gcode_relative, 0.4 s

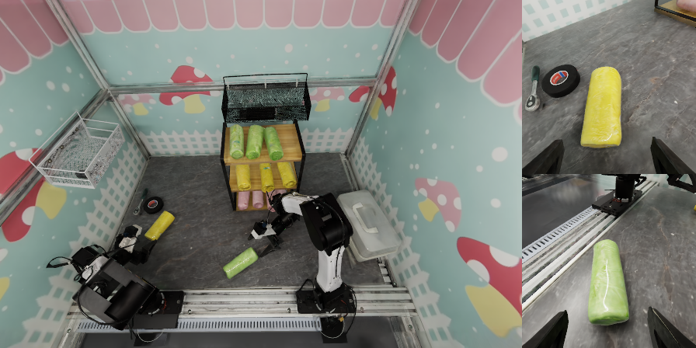R 177 -63 77, -51 72 -47, 82 57 0, 76. L 209 384 81, 85 -26 -47, -38 -91 -18, 80. Camera -143 -94 893, 64 1 -77, 0 -100 -2

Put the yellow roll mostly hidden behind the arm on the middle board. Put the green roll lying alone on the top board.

T1 G91 G1 X-7.0 Y10.3 Z-25.1 A0.2 B0.0 C0.6 S76.3
T2 G91 G1 X-3.9 Y-1.0 Z7.7 A3.6 B-1.4 C-1.2 S68.8
